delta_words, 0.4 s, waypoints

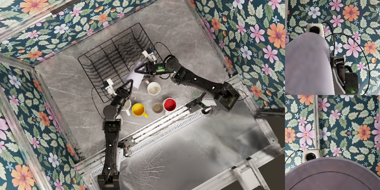R -28 930 170, -99 1 -14, 1 100 -3, 73. L -60 888 113, 51 4 86, 1 -100 4, 5. Camera 1216, 0 100 5, 100 0 0

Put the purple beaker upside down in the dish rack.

R left 1 up 1 away 3 cw 1 close 41 L right 1 down 3 near 1 tipnear 1 cw 1 open 37
